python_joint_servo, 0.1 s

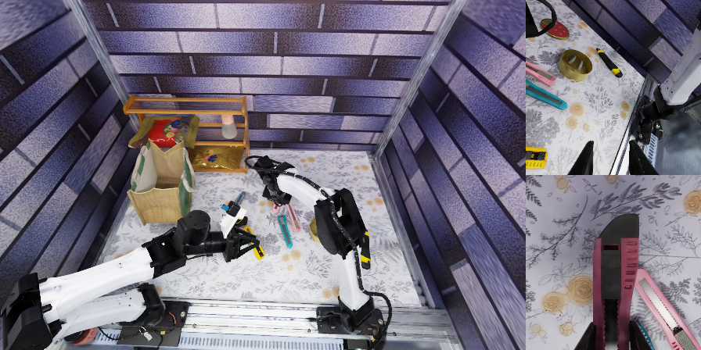R joints 34 121 98 -56 16 51, 399 -89 76, 31 -13 -94, -33 -94 2, 27. L joints -52 58 34 2 23 -27, 160 -3 212, 22 -91 -35, -74 -39 54, 28. Camera -115 -42 849, 63 3 -77, 3 -100 0
right.servo_j([0.600, 2.113, 1.715, -0.979, 0.283, 0.892])
right.gripper.move(0.027)
left.servo_j([-0.901, 1.011, 0.594, 0.028, 0.405, -0.467])
left.gripper.move(0.028)

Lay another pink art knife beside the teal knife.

right.servo_j([0.481, 1.771, 1.304, -0.658, -0.001, 0.288])
right.gripper.move(0.000)
left.gripper.move(0.029)
